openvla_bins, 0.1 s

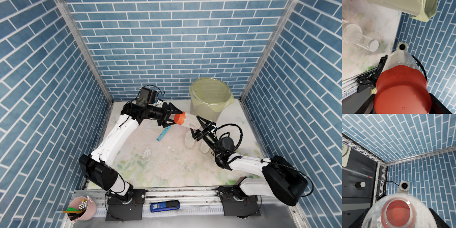R 126 41 742, -63 -74 22, -44 58 69, 69. L 31 16 700, 87 19 45, 42 -76 -50, 64. Camera 903, -1 -63 -78

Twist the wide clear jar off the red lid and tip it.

128 128 128 128 128 128 76 127 128 127 152 135 137 63
